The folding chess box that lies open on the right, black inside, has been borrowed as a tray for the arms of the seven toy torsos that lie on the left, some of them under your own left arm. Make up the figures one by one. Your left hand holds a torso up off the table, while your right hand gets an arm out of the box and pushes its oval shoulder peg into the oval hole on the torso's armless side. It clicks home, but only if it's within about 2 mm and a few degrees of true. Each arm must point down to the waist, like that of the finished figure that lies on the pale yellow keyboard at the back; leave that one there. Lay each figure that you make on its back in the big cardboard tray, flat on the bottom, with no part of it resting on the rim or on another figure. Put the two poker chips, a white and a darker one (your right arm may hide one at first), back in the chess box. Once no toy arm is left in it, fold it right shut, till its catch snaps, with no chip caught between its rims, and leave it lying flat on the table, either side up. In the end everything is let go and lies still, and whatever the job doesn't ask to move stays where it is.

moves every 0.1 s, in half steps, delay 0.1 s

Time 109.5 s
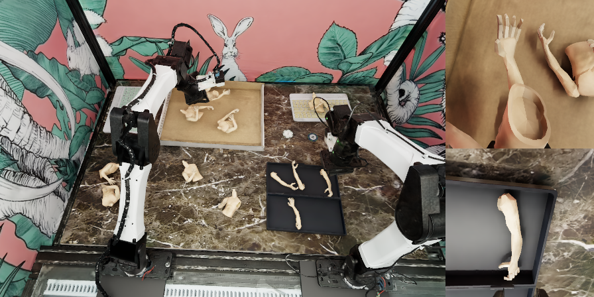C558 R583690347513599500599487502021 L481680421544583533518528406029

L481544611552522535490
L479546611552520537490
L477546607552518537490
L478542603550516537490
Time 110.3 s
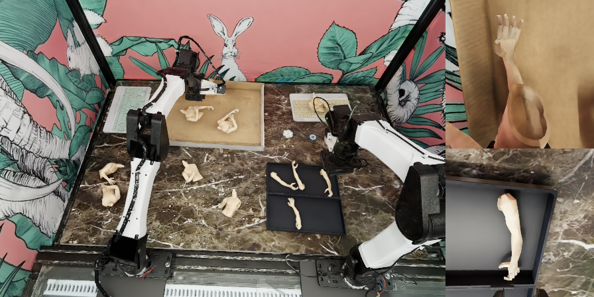C558 R583690347513599500599487502021 L477694443529579555486560421029

L486520559529504518490
L489524543521502513490
L492520534518500507490
L492518528514498503490
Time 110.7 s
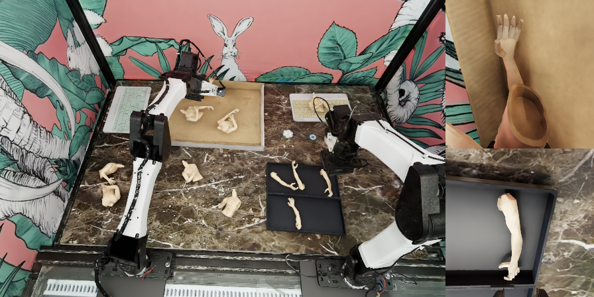C558 R583690347513599500599487502021 L476697448525576560478565427029

L493524524512496503490
L493530520508496502490
L493532518508496502490
L493530518508496502490
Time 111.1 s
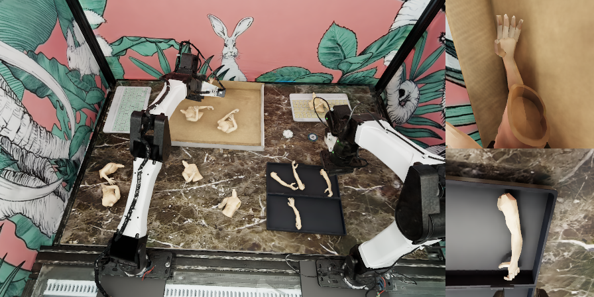C558 R583690347513599500599487502021 L476698449525574562477567429029

L493530516506496502490
L493524516506496500490
L493520516506496500490
L493522516506496500490
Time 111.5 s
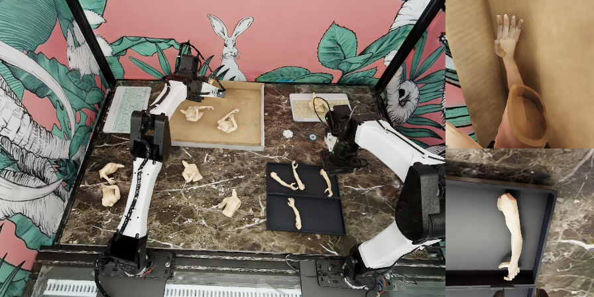C558 R583690347513599500599487502021 L476699449525574563477567430029

L493522514506496500490
L493522512
L494516508
L496504508
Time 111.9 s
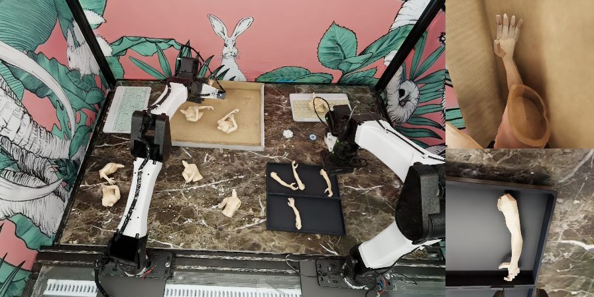C558 R583690347512599500599488502021 L476701451524573564477569431029

L496506502
L498506498
L498506498
L498506496
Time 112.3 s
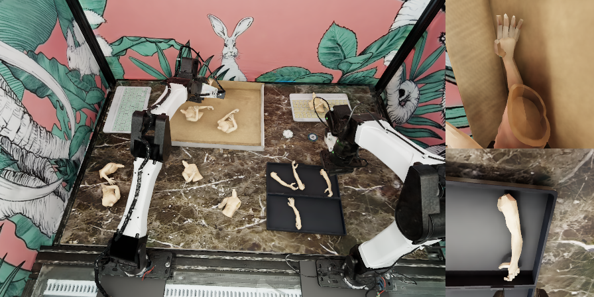C558 R583690347512599500599488502021 L476701452524571566478570432029

L498506496
L498506496
L498504496
L498504496
L500504496
L500504496
L498506496498500502514
L498508496498500502515
L498494494498500502513
L499474492502502500500
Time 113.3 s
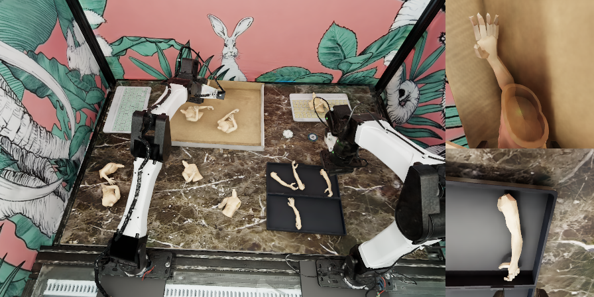C558 R583690347512599500599488502021 L475703451523573565478569431042

L499452490506502498500
L497432486508502497500
L495416482508502497500
L497400482512502497500
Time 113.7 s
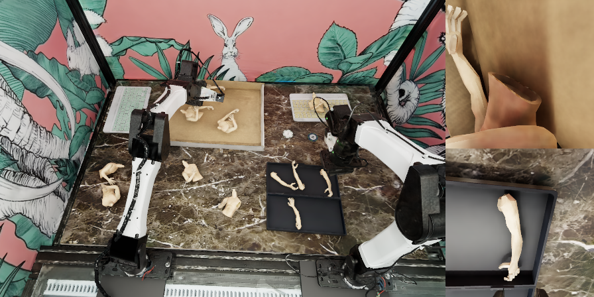C558 R583690347512599500599488502021 L474704448522575563478567429042

L499396486514504495500
L501392492516504495500
L504396504520504495500
L507406510520504495500
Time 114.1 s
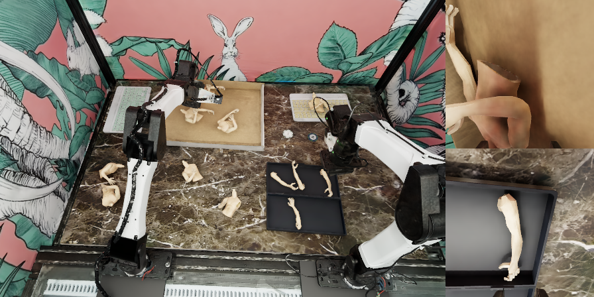C558 R583690347512599500599488502021 L472701443521576561478565427042

L509418513518504495500
L509422515518504495500
L509422513516504495500
L509422515516504495500
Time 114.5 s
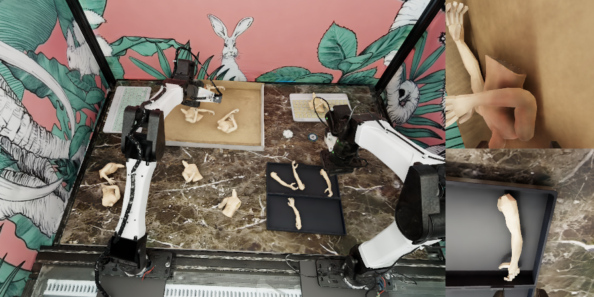C558 R583690347512599500599488502021 L472700443521576562478565428042

L509428513516504495500
L509442511514504495500
L507464508508504497500
L506494502
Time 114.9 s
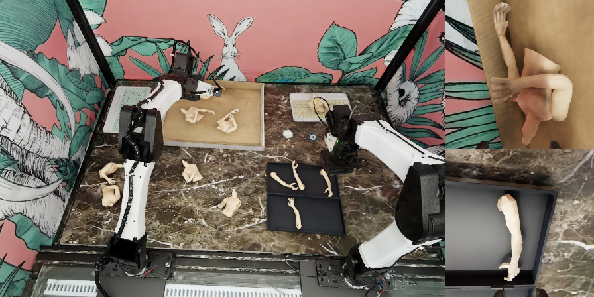C558 R583690347512599500599488502021 L472690445523570567478571433042

L504514498
L502516498
L500516498
L500516498
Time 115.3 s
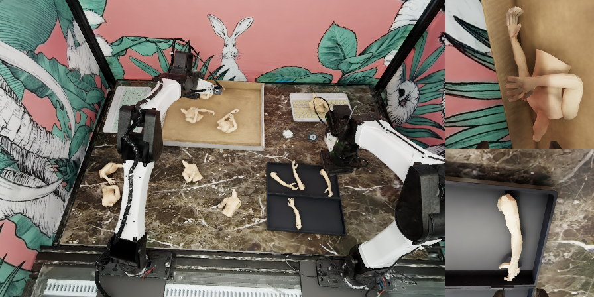C558 R583690347512599500599488502021 L473688445524569568478572434042

L500516498
L500516498
L500518498
L500520498
L500520498
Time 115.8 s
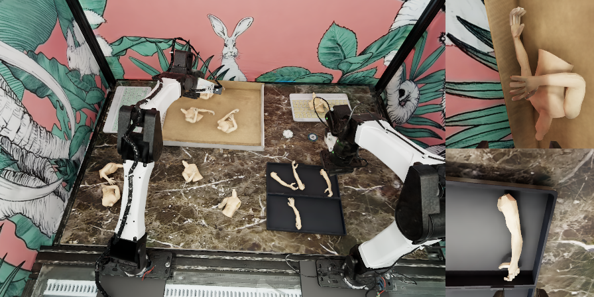C558 R583690347512599500599488502021 L473688445524569568478572434042

L500516498
L500508498
hold
hold
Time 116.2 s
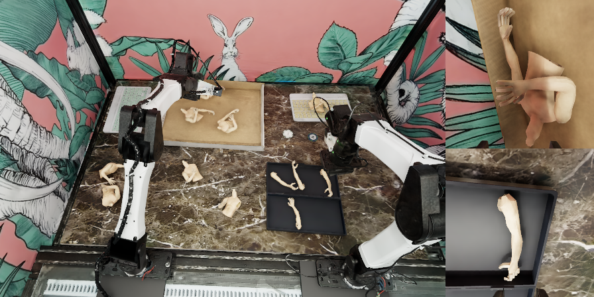C558 R583690347512599500599488502021 L473690445524571566478571433042

hold
L492478498500496500508
L486458495498494500508
L461448484494486500500
L436440474492476499500
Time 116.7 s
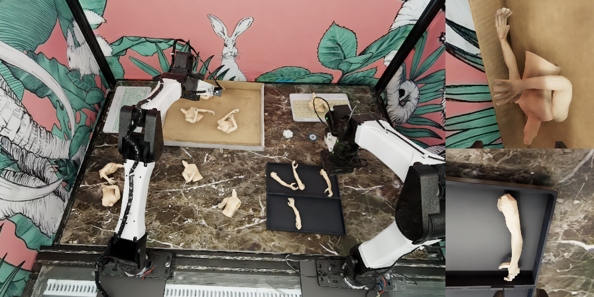C558 R583690347512599500599488502021 L473690444524572565478569432050

L414438461488468499500
L428438467494472500500
L430438462494472500500
L431448454492470499500
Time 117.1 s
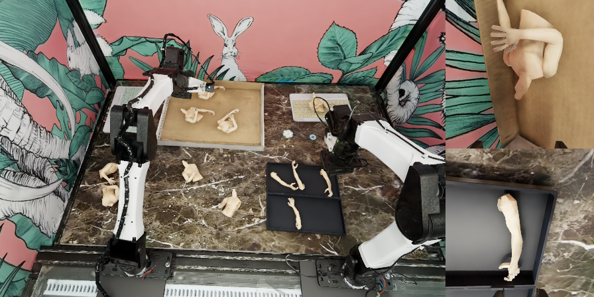C558 R583690347512599500599488502021 L463686441517576563486565426050

L420458441488466499500
L435460454492472499500
L431458452494470500500
L431458448494470502500
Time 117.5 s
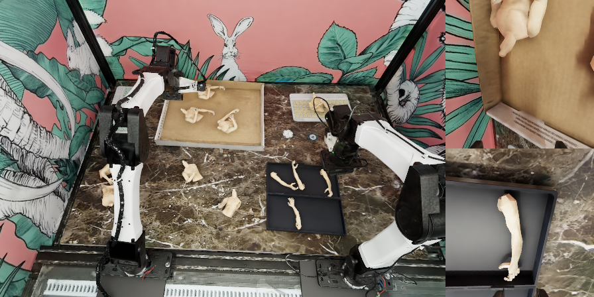C558 R583690347512599500599488502021 L454683435509579560495561421050

L424464433490466501500
L439462448494472502500
L435464446494472502500
L436470438492470501500
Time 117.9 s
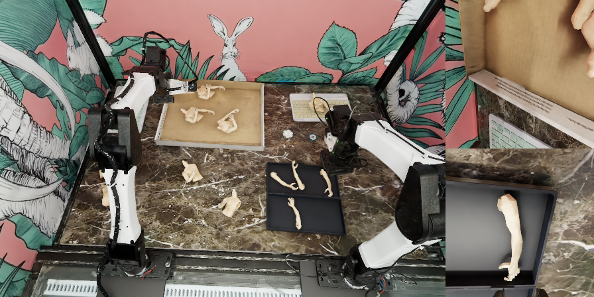C558 R583690347512599500599488502021 L445681428502583556505556417050

L427478423488466501500
L442474440492472501500
L442476440492472503500
L444480434492470503500
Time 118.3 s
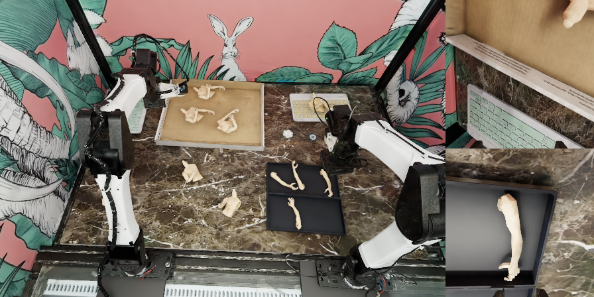C558 R583690347512599500599488502021 L436681420495586551515551415050

L435488416486466505500
L446484432490472503500
L446484432492472505500
L447488427490472505500
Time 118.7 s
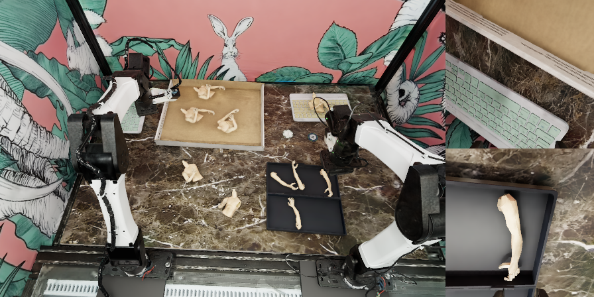C558 R583690347512599500599488502021 L429682412489589544525545414050

L442496410486468505500
L450488431490474505500
L452490429490472505500
L455494423490472505500
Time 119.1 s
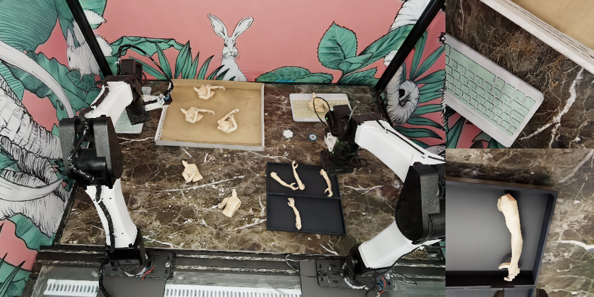C558 R583690347512599500599488502021 L422683402483592536534540415050

L448500405486468507500
L457494423490474507500
L459492423490474507500
L459496419488474507500
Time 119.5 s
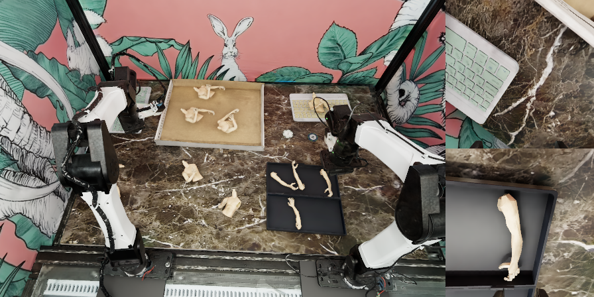C558 R583690347512599500599488502021 L416686393478594528544535417050

L454502401484470507500
L461498421488476507500
L465498418487476509500
L469498418487476509500
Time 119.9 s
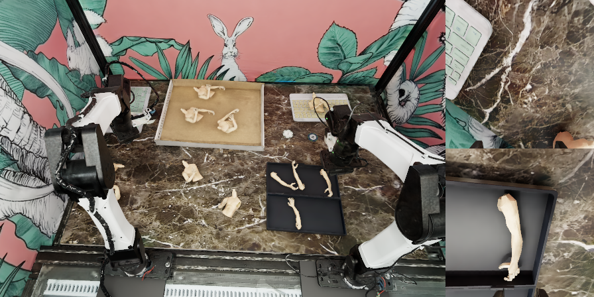C558 R583690347512599500599488502021 L411688383475595518552529420050

L468500410485474509500
L467496416485476509500
L476492440491482509500
L481490445492486507500
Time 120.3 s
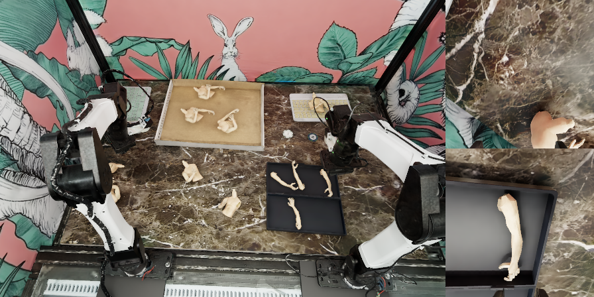C558 R583690347512599500599488502021 L408690373472595510559525424050

L483490447494486508500
L483490445492486507500
L483490449494488508500
L485490453494488508500
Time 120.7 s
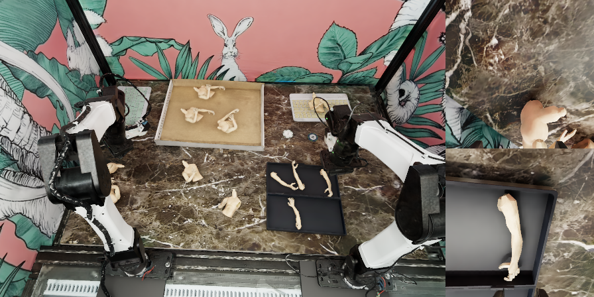C558 R583690347512599500599488502021 L406690369470595506563524426050

L485492453494490508500
L485490455494490508500
L487490455494490508500
L489490459494492508500
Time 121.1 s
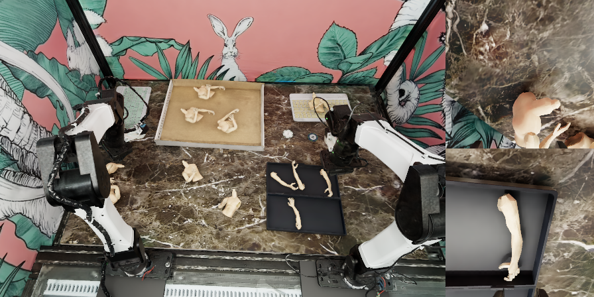C558 R583690347512599500599488502021 L405691366469595503565524427050

L490488465496492506500
L490488469496494506500
L490488471498494506500
L492488471498496506500
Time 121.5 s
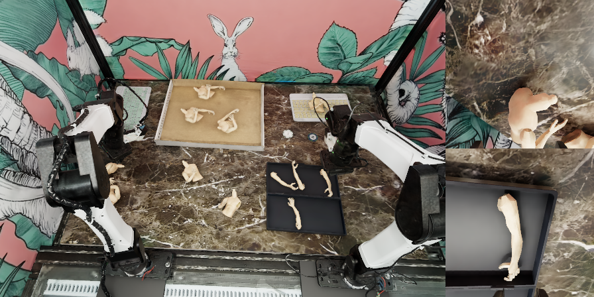C558 R583690347512599500599488502021 L405691365469595502566523428050

L492488473498496506500
L493488480498496504500
L495492488
L499498492
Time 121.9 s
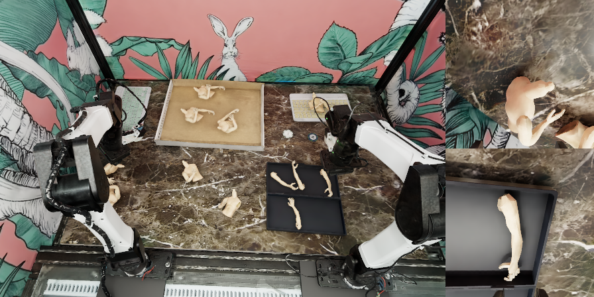C558 R583690347512599500599488502021 L404689362467594501566524429050

L500500496
hold
hold
hold
